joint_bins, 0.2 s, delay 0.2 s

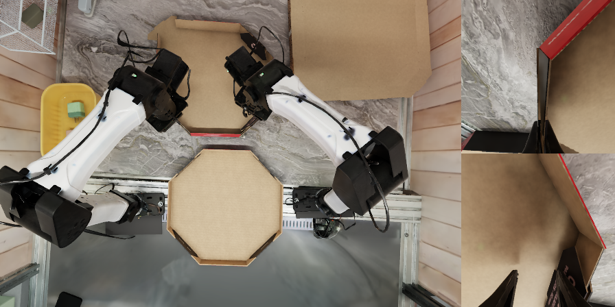R joints 38 111 82 -58 1 73, 292 -81 51, 3 2 -100, -58 -81 -4, 44. L joints -30 99 74 -67 0 -74, 262 153 83, -3 2 -100, 69 -72 -4, 5. Camera 139 -13 739, 2 0 -100, -3 -100 0

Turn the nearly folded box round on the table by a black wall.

128 129 124 133 128 133 122 128 129 128 127 127 129 0
